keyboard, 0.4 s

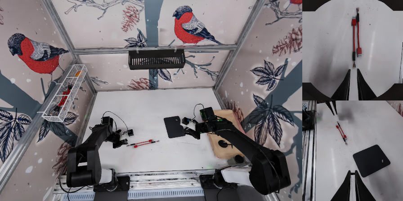R 201 748 359, -68 71 16, 24 1 97, 12. L -177 827 327, 49 87 10, 20 -1 -98, 15. Camera 891, -1 77 64, 100 1 0

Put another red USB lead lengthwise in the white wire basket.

R> x12 L> d13 f15 w8 i2 x1
